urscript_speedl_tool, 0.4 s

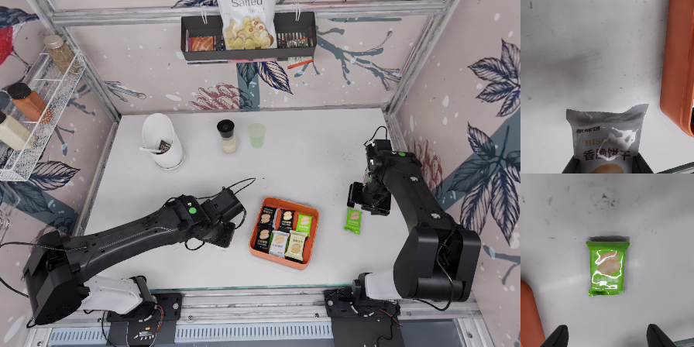R 288 760 337, 0 100 1, 96 0 -29, 60. L -128 765 264, 8 97 21, 95 -1 -31, 36. Camera 866, -2 85 52, 100 2 0

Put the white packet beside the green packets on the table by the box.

speedl(in_tool([-0.006, 0.002, 0.003, 0.00, -0.02, 0.00]), a=5) # right
rq_move(84) # right
speedl(in_tool([-0.019, -0.026, -0.002, 0.00, -0.01, 0.01]), a=5) # left
rq_move(161) # left
